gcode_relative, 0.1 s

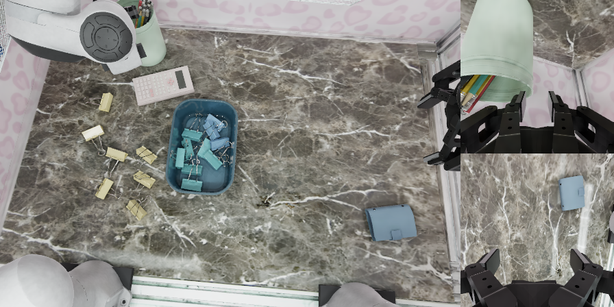R 335 -305 313, 1 1 -100, -100 -2 -1, 85. L 619 320 178, 65 38 -66, -49 87 3, 28. Camera 147 -3 754, 28 2 -96, 8 -100 0

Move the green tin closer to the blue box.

T2 G91 G1 X1.0 Y0.6 Z-1.5 A0.0 B-0.2 C0.0 S28.6
